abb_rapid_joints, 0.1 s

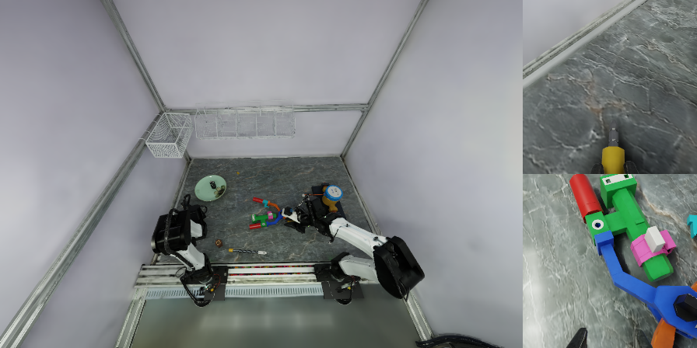R joints 26 71 31 -13 -35 -37, 214 -89 81, 19 73 -65, 97 -25 0, 28. L joints 14 97 15 48 -25 -14, 309 447 13, 63 57 -52, 66 -75 -1, 12. Camera -108 38 889, 62 0 -78, -2 -100 -1
T_ROB_R: MoveAbsJ [26.4,70.9,30.6,-13.1,-34.9,-37.3], vmax, fine, tool0;
T_ROB_R: g_MoveTo 28.2;
T_ROB_L: MoveAbsJ [13.6,96.9,15.4,48.0,-24.5,-13.9], vmax, fine, tool0;
T_ROB_L: g_MoveTo 11.8;

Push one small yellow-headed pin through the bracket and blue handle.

T_ROB_R: g_MoveTo 29.5;
T_ROB_L: MoveAbsJ [12.4,83.7,19.2,27.9,-23.0,-17.6], vmax, fine, tool0;
T_ROB_L: g_MoveTo 0.0;
